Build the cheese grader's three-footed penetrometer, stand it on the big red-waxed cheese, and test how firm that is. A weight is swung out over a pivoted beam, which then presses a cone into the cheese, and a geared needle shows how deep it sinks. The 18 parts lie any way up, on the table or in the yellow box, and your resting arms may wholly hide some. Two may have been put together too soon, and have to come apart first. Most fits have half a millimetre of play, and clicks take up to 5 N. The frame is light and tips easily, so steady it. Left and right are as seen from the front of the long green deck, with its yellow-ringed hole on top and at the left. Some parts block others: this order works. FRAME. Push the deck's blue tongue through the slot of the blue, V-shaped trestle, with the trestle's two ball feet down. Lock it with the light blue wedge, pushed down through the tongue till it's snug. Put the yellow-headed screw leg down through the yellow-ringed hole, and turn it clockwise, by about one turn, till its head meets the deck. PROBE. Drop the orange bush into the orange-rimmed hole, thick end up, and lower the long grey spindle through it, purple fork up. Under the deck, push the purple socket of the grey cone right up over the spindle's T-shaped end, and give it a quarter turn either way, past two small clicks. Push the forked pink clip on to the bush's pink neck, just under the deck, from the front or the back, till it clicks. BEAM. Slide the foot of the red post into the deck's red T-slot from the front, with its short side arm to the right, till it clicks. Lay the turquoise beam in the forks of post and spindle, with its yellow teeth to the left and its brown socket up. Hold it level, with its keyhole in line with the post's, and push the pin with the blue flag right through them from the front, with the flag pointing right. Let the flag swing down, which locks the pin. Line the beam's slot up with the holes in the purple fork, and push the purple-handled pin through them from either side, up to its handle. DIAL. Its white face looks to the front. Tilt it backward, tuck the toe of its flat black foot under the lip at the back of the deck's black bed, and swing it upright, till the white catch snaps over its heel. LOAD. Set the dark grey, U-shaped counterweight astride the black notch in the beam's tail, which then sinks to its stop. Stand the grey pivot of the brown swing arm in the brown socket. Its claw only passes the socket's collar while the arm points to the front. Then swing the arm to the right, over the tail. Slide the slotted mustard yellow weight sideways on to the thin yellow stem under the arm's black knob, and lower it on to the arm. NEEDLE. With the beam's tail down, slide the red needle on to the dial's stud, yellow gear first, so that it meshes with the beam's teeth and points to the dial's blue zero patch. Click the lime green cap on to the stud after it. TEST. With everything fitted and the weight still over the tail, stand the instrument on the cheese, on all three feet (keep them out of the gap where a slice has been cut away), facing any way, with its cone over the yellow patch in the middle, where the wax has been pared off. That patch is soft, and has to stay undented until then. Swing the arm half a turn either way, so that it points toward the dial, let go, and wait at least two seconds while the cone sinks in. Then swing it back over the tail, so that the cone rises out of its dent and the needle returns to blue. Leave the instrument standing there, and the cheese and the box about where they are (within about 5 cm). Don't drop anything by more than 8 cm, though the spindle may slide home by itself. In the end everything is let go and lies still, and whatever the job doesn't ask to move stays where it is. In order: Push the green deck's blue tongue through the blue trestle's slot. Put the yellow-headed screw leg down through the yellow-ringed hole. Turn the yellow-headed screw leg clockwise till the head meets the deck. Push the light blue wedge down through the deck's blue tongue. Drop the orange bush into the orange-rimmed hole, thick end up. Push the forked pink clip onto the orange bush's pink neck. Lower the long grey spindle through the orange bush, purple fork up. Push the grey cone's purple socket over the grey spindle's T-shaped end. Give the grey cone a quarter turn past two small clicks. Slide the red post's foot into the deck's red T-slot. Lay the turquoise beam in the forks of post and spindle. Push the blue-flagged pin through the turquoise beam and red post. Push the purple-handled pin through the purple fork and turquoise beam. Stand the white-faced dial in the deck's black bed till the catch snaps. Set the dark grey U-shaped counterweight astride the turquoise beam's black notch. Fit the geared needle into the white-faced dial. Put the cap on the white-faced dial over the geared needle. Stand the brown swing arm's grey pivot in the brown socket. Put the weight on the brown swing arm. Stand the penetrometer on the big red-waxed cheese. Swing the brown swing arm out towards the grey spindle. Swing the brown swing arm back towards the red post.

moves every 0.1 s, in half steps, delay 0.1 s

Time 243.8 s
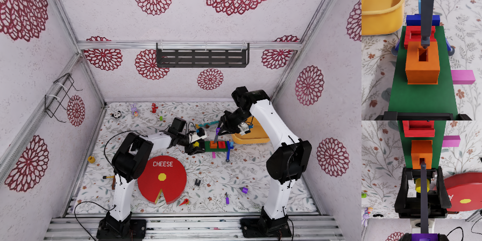C551 R546672372449586500501500400022 L532705372587549502502501400060

hold
hold
hold
R500504500497502493490
R500508502497504487490
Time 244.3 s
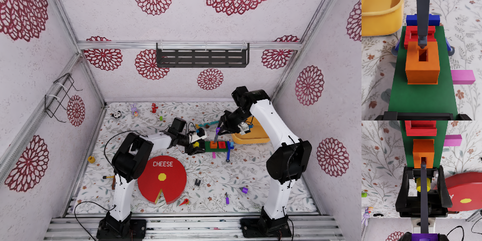C551 R546672372449586500501501400022 L532705372588548502502501400060

R500508502497504487490
R498516500492504490490
R502522499491504494490
R504524499491504494490
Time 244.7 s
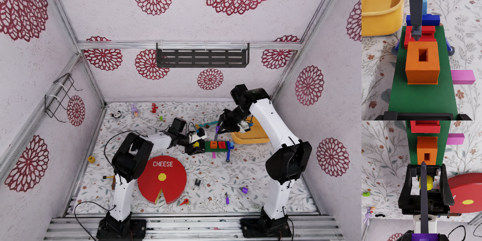C551 R545670373452588503500503400022 L532705372588548502502501400060

R502524499491502496490
R502524499491502496490
R500522498493502496490
R500516498495500497490
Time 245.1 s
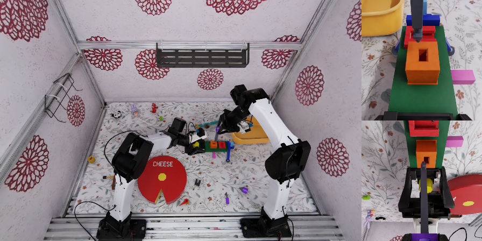C551 R545671373453588502499502400022 L532705372588548502502501400060

R501508496
R499504498
R500504498
hold
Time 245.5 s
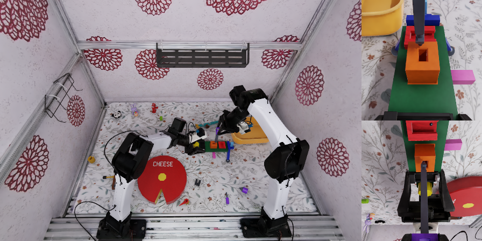C551 R545673373454589501499500400022 L532705372588548502502501400060

hold
hold
R499504498499500496490
R499506498500500492490
R499510498499500494490
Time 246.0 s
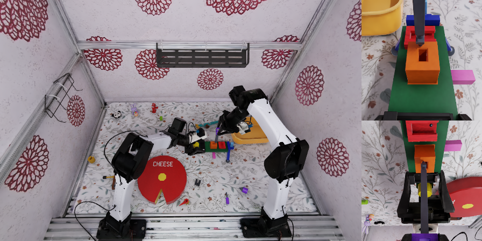C551 R545673373455589500499500400022 L532705372587549502501501400060

R500510500
R500512500
R500514502
R500518500
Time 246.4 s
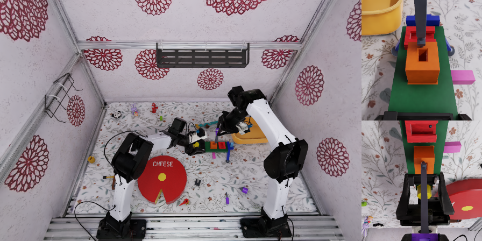C551 R545674372456590500499500400022 L532705372587549502501501400060

R500522502
R500526502
R500528502
R499532504
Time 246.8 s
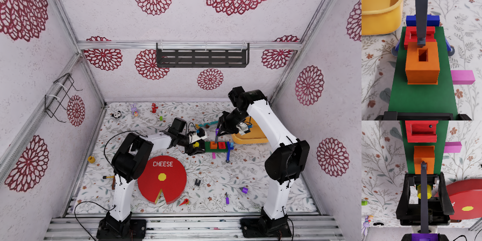C551 R545674372456590501499501400022 L532705372587549502501501400060

R499538504
R499542504
R499546504495500497490
R499548506493500496490
